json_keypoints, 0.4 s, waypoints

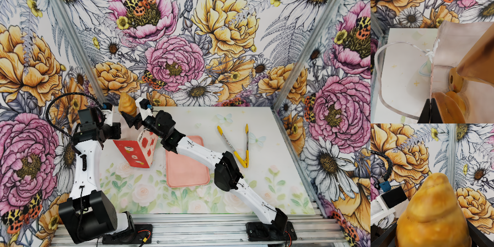R 417 299 347, 49 81 32, 85 -52 1, 78. L 380 365 254, 74 -15 -65, -11 -99 9, 2. Camera -137 72 888, 65 -2 -76, -2 -100 1
{"right": {"points": [358.3, 201.7, 308.1, 375.6, 324.3, 346.6, 459.2, 273.0, 347.1]}, "left": {"points": [290.6, 382.7, 332.8, 378.4, 354.3, 255.3, 380.9, 375.9, 253.3]}}

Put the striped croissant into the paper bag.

{"right": {"points": [358.3, 201.8, 309.8, 377.4, 322.9, 349.3, 457.0, 274.1, 350.0]}, "left": {"points": [290.6, 382.7, 332.8, 378.5, 355.2, 255.2, 380.8, 374.9, 253.4]}}
